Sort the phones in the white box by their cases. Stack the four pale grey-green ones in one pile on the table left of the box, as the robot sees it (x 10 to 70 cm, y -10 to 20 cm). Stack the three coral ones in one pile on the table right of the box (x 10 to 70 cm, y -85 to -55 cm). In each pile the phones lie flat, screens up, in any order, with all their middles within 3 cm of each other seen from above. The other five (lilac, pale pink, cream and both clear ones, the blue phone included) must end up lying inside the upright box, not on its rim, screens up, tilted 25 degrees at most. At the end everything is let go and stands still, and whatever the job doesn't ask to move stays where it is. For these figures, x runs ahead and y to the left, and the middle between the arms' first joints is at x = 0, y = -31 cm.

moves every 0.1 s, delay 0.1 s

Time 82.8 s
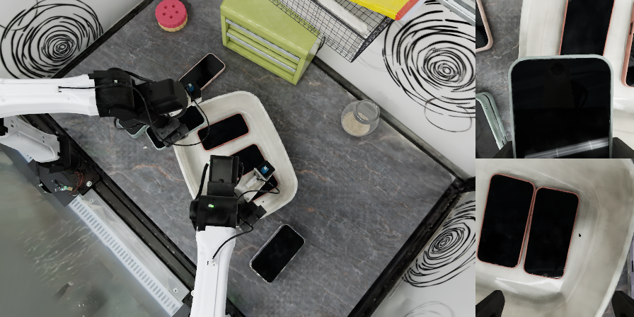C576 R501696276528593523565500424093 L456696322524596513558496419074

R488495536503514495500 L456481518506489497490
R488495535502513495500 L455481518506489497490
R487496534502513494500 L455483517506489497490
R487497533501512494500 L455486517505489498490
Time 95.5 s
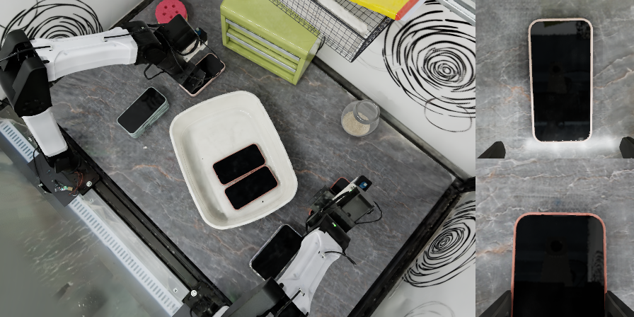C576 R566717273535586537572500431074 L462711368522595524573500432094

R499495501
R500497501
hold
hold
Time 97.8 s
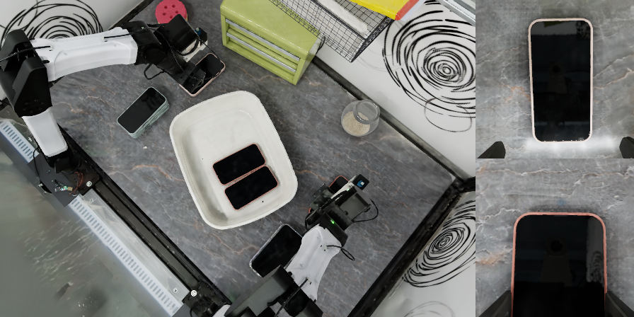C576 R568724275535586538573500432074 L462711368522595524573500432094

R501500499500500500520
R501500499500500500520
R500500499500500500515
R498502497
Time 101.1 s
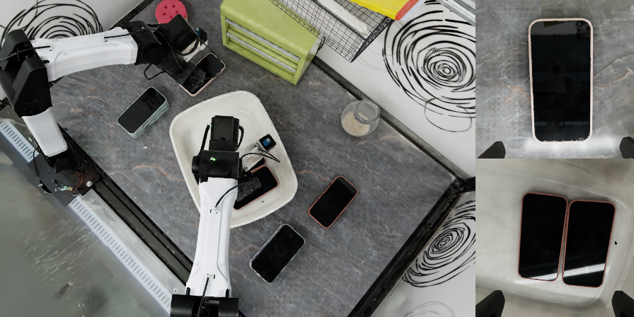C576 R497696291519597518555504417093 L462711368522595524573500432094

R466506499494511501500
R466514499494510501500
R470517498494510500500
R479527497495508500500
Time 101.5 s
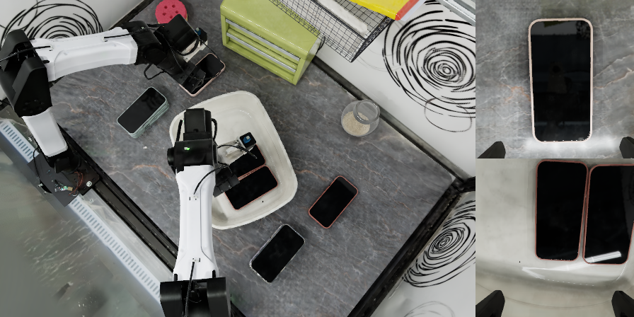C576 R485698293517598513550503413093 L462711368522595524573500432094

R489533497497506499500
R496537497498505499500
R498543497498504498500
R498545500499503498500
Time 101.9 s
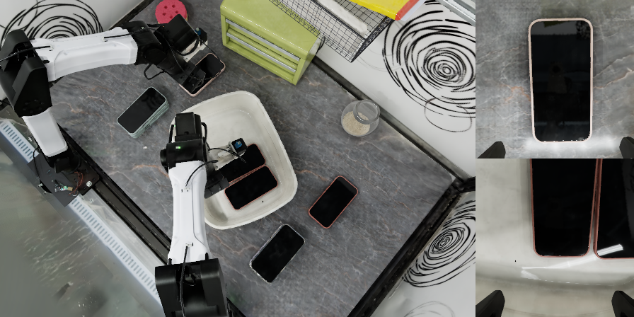C576 R481708293517598509546501411093 L462711368522595524573500432094

R498537501
R499528501
R500519502
R500516500
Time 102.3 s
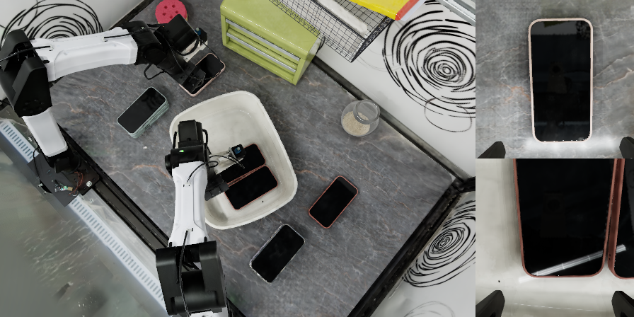C576 R480719293517598509545501411093 L462711368522595524573500432094

R500512498
R500510495498501498500
R500507494497501498500
R501506493497501498500
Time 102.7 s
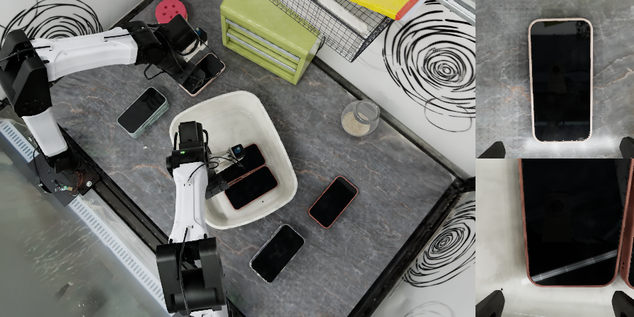C576 R480721294516598511545503411093 L462711368522595524573500432094

R502505499497501498500
R503505505496501498500
R504504511497501498500
R505500517
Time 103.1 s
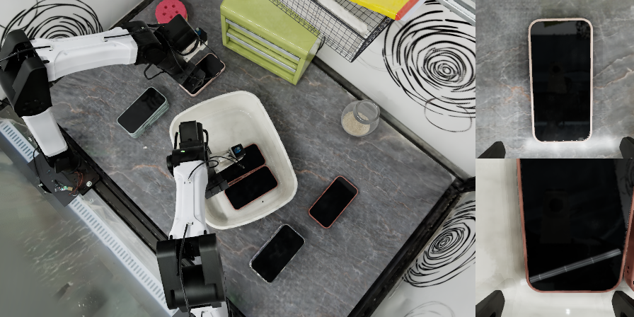C576 R480723295517598510545501411093 L462711368522595524573500432094

R507497518
R507497521
R508498515
R508499508
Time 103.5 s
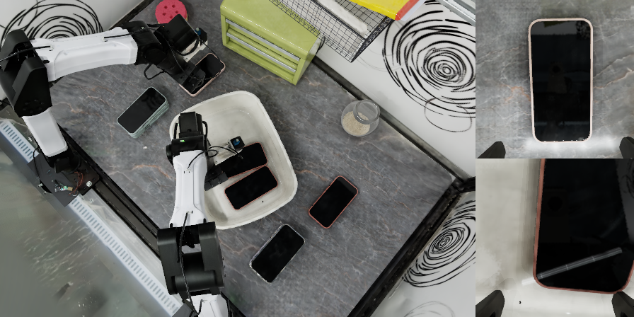C576 R480723300516598509545501411093 L462711368522595524573500432094

R508499503
R507500503
R507500503
R507500503
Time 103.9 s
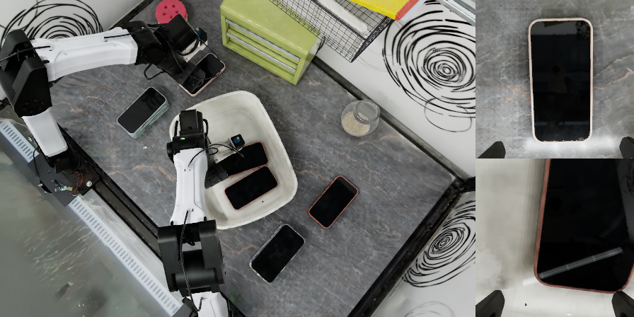C576 R480722301516598509545501411093 L462711368522595524573500432094

R507500503
R506499502
R505500501
R503500500
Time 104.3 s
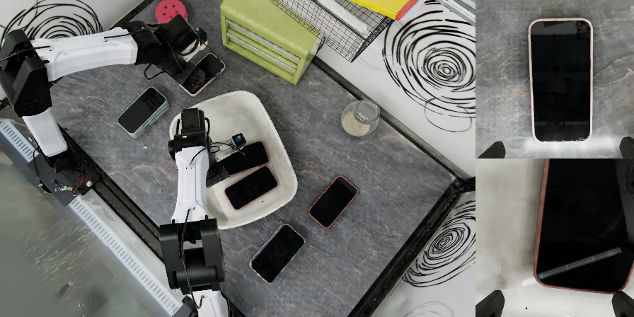C576 R481722302516598509545500411093 L462711368522595524573500432094

R503500500
R502500500
R501492498
R500484495
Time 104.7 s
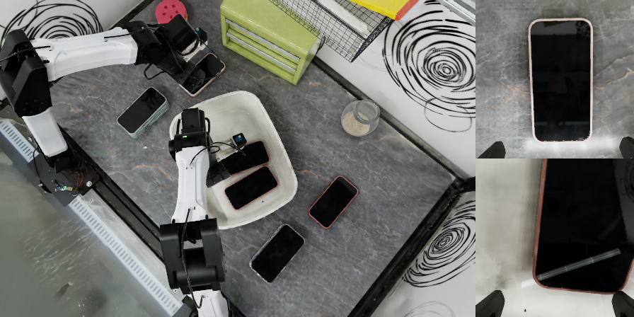C576 R481722302518598509545500411093 L462711368522595524573500432094

R500473495501502498500
R500461495502504497500
R508458496503506495500
R516458497505509493500
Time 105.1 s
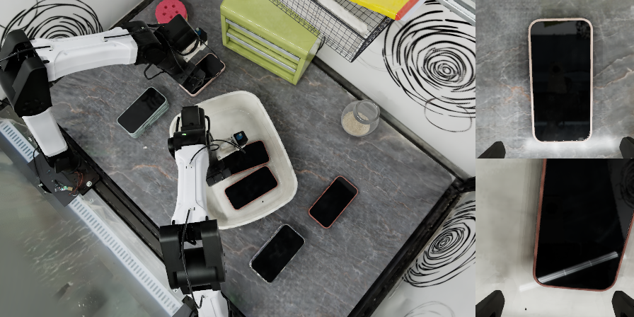C576 R483720302521597508544498410093 L462711368522595524573500432094

R517468495504508494500
R514477494503507496500
R510483494502506497500
R507484495503505498500
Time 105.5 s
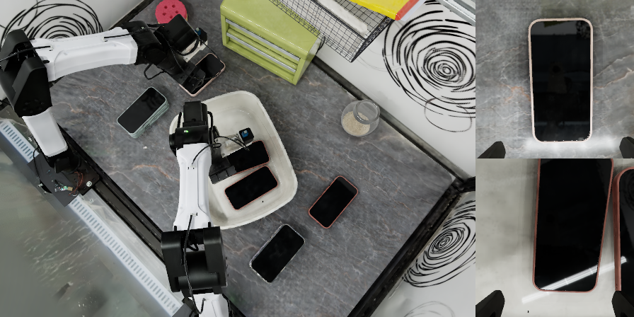C576 R489713303529595509539497408093 L462711368522595524573500432094

R505485496503504499500
R505485497503504500500
R502486497503503500500
R499486497503503501500
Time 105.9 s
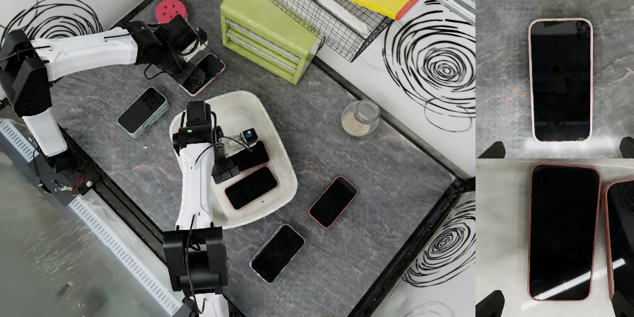C576 R492713303532594509537496407093 L462711368522595524573500432094

R496486497503502501500
R495486497503502502500
R495486497503502502500
R495487497503502502500
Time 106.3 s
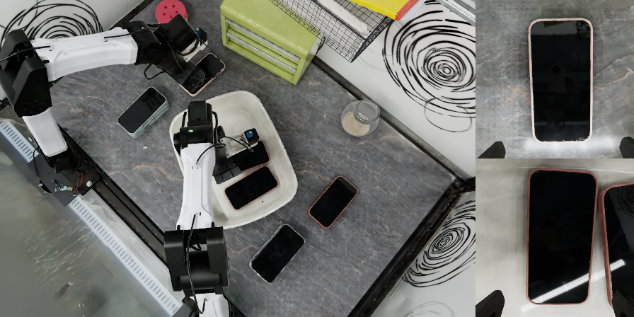C576 R492713303533594509536496407093 L462711368522595524573500432094

R495488497503502502500
R496491497
R497497497
R497502497
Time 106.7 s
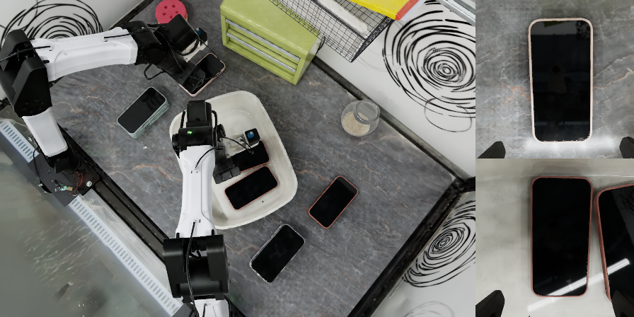C576 R492709303533594512534500406093 L462711368522595524573500432094

R497504497
R497504498
R498504498
R498503499
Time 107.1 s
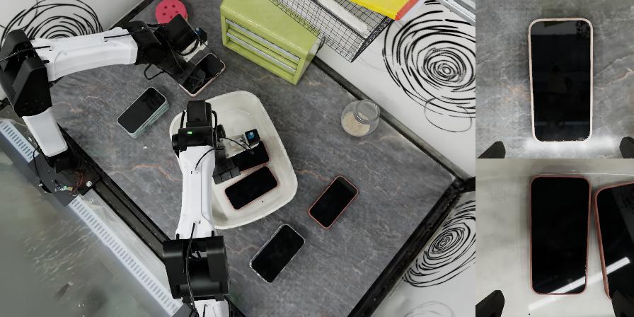C576 R492708302532594511533500406093 L462711368522595524573500432094

R499503499
R499503499
R499503499
R500502499
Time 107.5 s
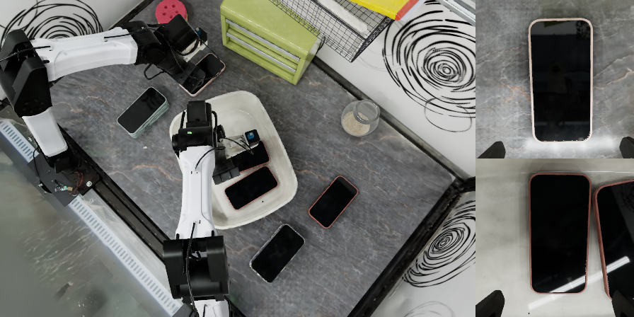C576 R492709302532594511533500406093 L462711368522595524573500432094

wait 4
R507504504
R514508507
R522514511501500500500
R529519514502501501500
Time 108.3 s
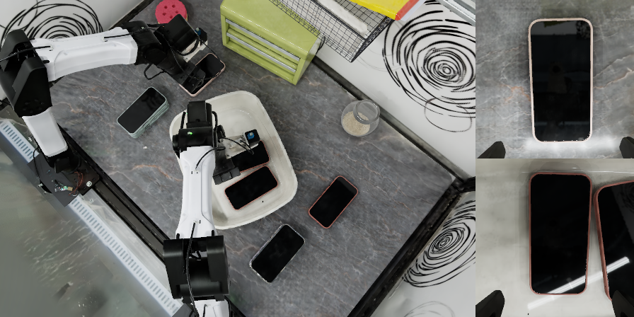C576 R492709303531594512534500406093 L462711368522595524573500432094

R531525514
R528527514
R518526512
R510523509
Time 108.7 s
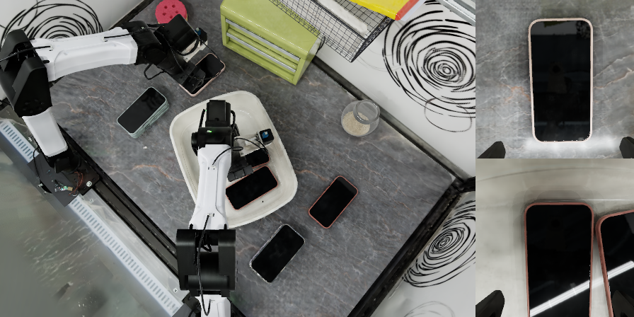C576 R501714305531594512532502405093 L462711368522595524573500432094

R506517506
R505512505
R504509504
R504509503
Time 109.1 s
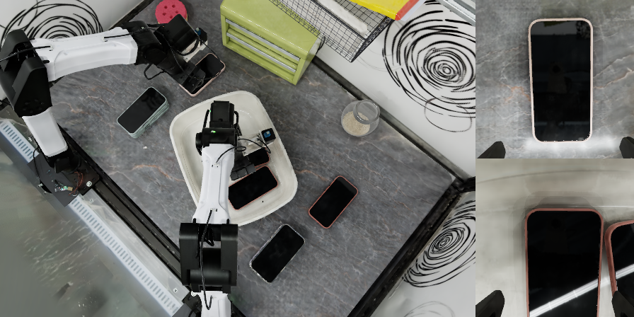C576 R502717307531594513533502406093 L462711368522595524573500432094

R504509502
R504509502
R504508501
R503504501
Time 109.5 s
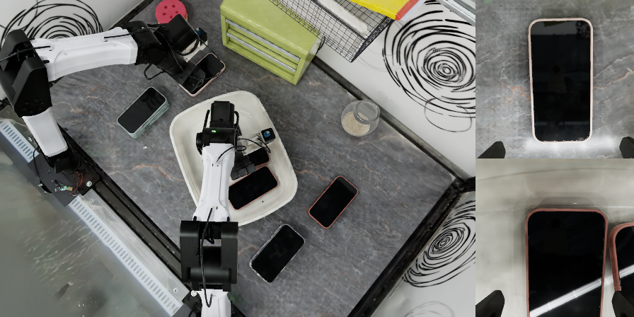C576 R502718307531594513533502406093 L462711368522595524573500432094

R502505501
R501509501
R500512501
R500515499
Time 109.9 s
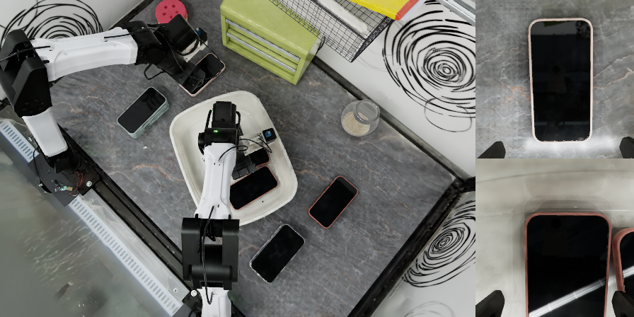C576 R503720308531594513533502406093 L462711368522595524573500432094

R500511500
R500507500
R500503500
hold
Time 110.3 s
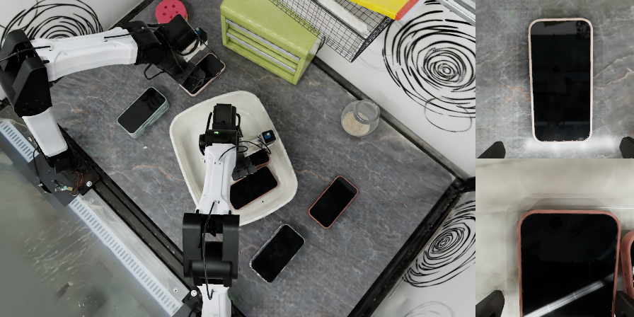C576 R503723308531594513533502406093 L462711368522595524573500432094

R500502498
hold
R500501498
hold
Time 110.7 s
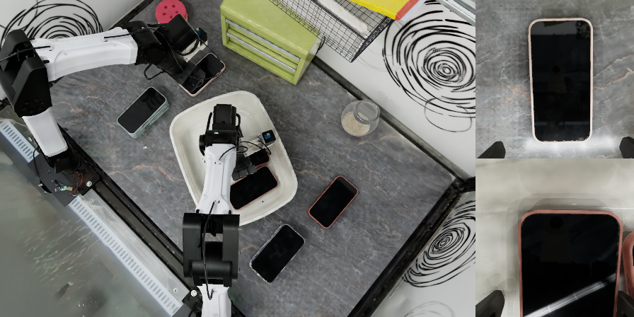C576 R503724308531594513533502406093 L462711368522595524573500432094

hold
hold
R500500499500500500468
R500500500500500500468
R500499501501500500483
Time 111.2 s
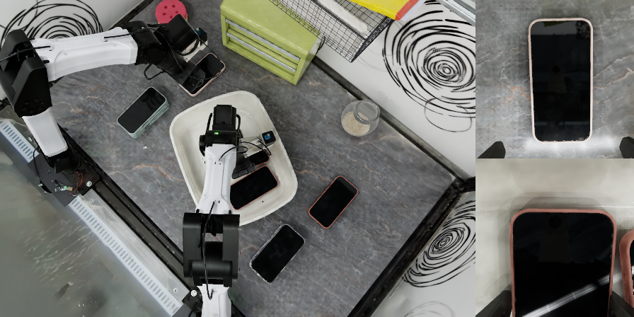C576 R503724307531594512533501406077 L462711368522595524573500432094

R500499501501500500488
R499499501501500500488
R499499501501500500488
R500486501
R500473501
R500459501
R500445503
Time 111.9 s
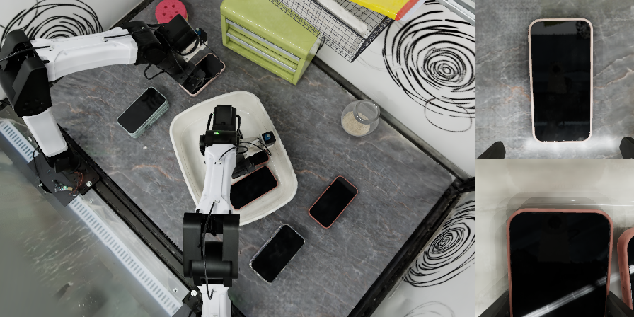C576 R503724306530595510533500406074 L462711368522595524573500432094

R501434506504500499490
R502429504504500499490
R505429498503500499490
R509432491
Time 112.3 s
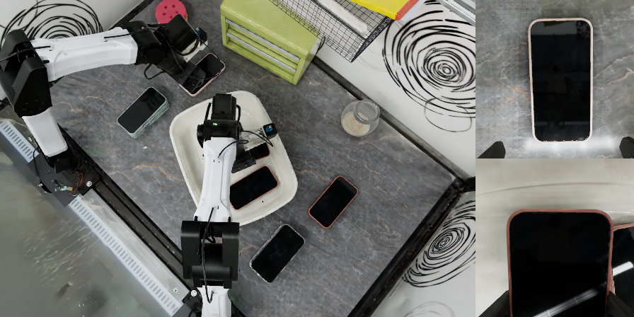C576 R503711308530595511533500406074 L462711368522595524573500432094

R519440482501497499490
R526446476501494499490
R532456473502492499490
R535466472502490498490
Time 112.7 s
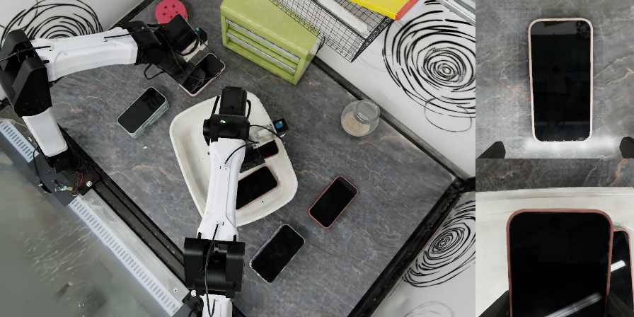C576 R509699305529595511535500406074 L462711368522595524573500432094

R534477472502488498490
R534482476502487498490
R534483481504486498490
R534480483506486498490
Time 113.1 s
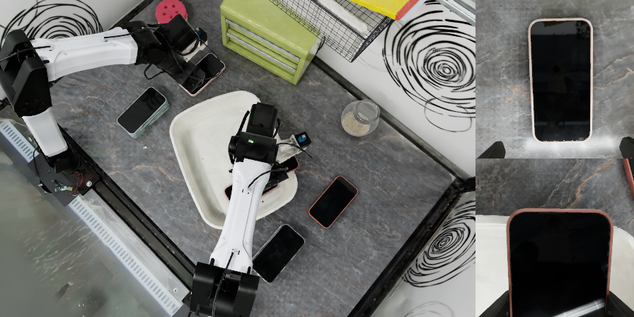C576 R520696293528596509541497409074 L462711368522595524573500432094

R534480484507485498490
R534479484507485497490
R535479485506485497490
R535480485506485497490
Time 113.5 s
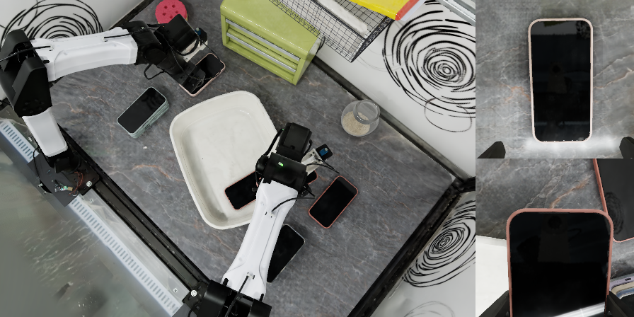C576 R532696284525596512550498413074 L462711368522595524573500432094

R535481485506485497490
R534482484506485496490
R534481484506484496490
R534481485506484496490
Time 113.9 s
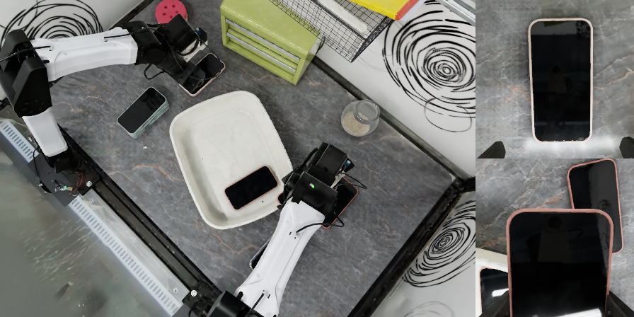C576 R544696276523596514558498418074 L462711368522595524573500432094

R534485486506484496490
R533490487506484496490
R527503491506486496490
R520513496506488496490
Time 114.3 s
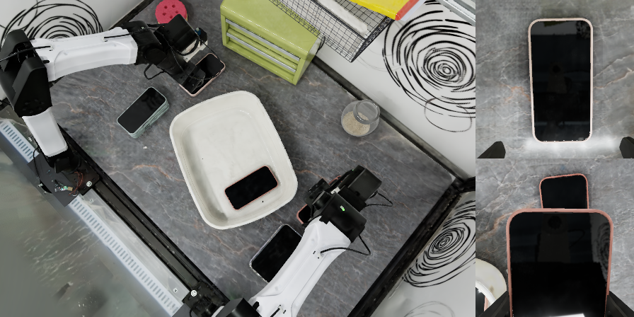C576 R554697268521596517565499424074 L462711368522595524573500432094

R512510503505491496490
R509510509506493496490
R509508514507495495490
R508512512506496496490
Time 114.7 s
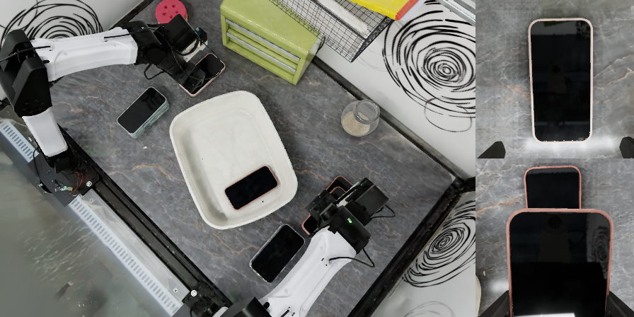C576 R558703264520596518570499429074 L462711368522595524573500432094

R506511511505497497490
R507507512505498496490
R507504512505499496490
R507502511505499496490
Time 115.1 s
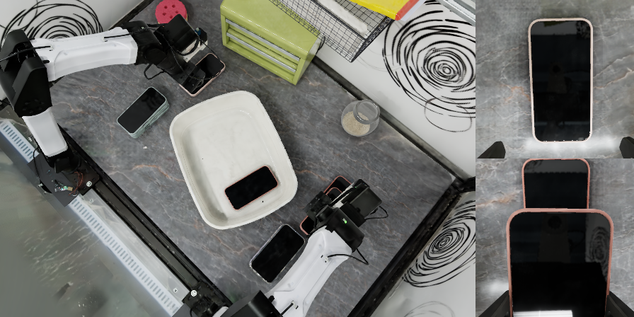C576 R558710264520596520572499430074 L462711368522595524573500432094

R507501510505499497490
R507502510505499497490
R506502510504499497490
R505501510504499498490
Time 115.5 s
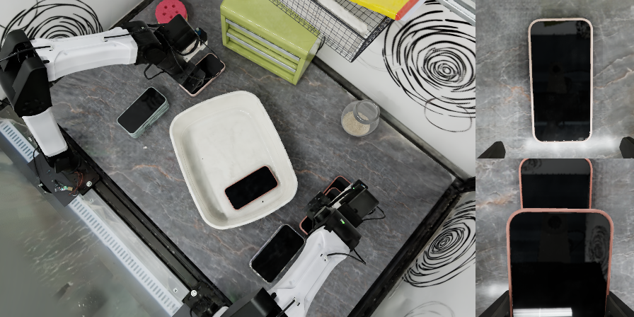C576 R558713264521596520572499430074 L462711368522595524573500432094

R505498510504499498490
R505495509504499498490
R505494509504499498490
R504494509504499498490
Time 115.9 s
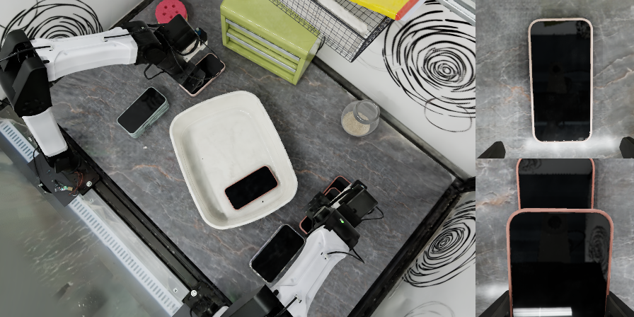C576 R559714265521596520572499430074 L462711368522595524573500432094

R504494509504499498490
R504494508504499498490
R504495505503499498490
R502495504
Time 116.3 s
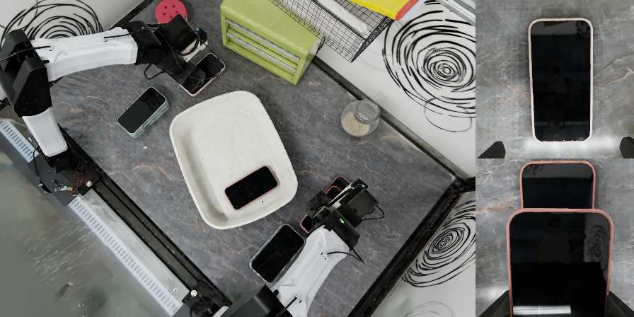C576 R559714266522595523572500431074 L462711368522595524573500432094

R502496503
R501496501
R501496500
R501497501
R501497501
R501497501
R501497500
R501497500
R501497500
R501497501
R501497501
R501497501
R507496507
R513496513
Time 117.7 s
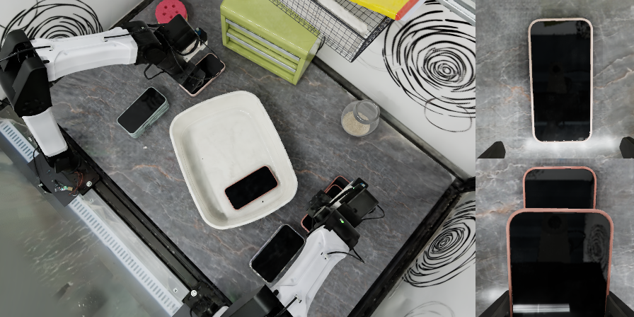C576 R559714266522595524573500431074 L462711368522595524573500432094

R520497519500499500490
R522506521498498502490
R513521514496499504490
R505528507495499505490
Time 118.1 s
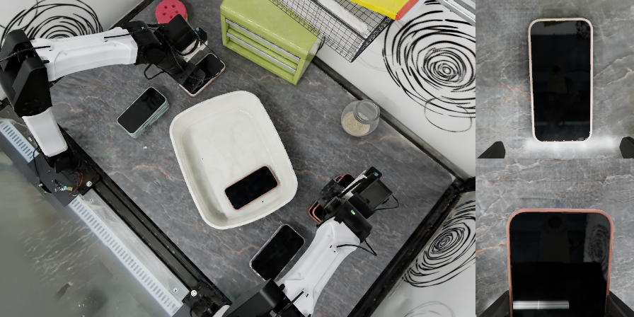C576 R568709274526592528573500432074 L462711368522595524573500432094

R498531500495499505490
R498529499497499504490
R499526500498500503490
R498525500
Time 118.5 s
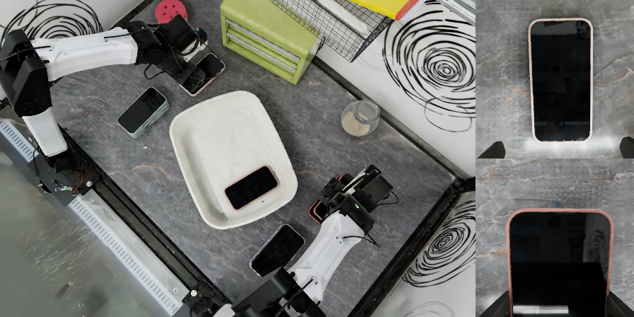C576 R569713275524594526573500432074 L462711368522595524573500432094

R496526498498500503490
R494527496497500504490
R494524496497500504490
R495522496497500504490
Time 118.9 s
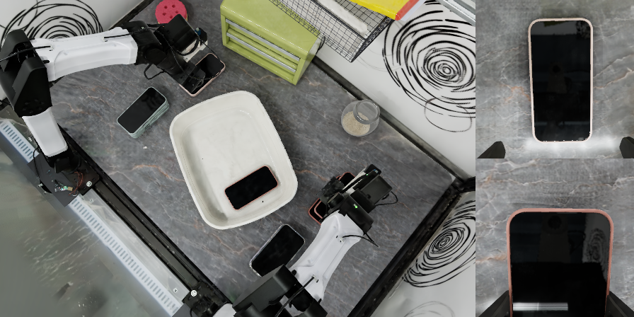C576 R569715276525593527573500432074 L462711368522595524573500432094

R494521496497500504490
R494521496497500504490
R494521495496500504490
R494519496496500504490
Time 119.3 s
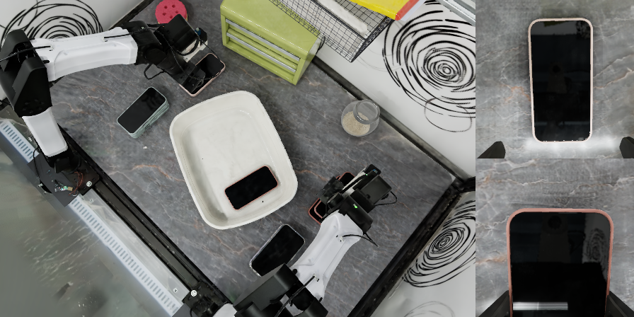C576 R570715276525593527573500432074 L462711368522595524573500432094

R496511497498500503490
R498503499
R499499500500500500520
R499498500500500500520
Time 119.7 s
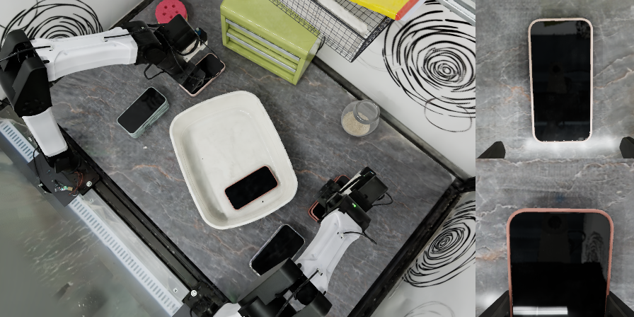C576 R568720275522595524574500432076 L462711368522595524573500432094

R499499500500500500515
R499499499
R498499499
R499499499
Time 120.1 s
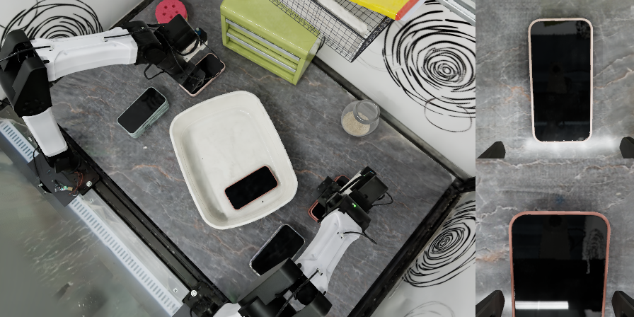C576 R569720275522594525574500432093 L462711368522595524573500432094

R499486499
R499474499
R498460500
R499448501
R493445501501502499500
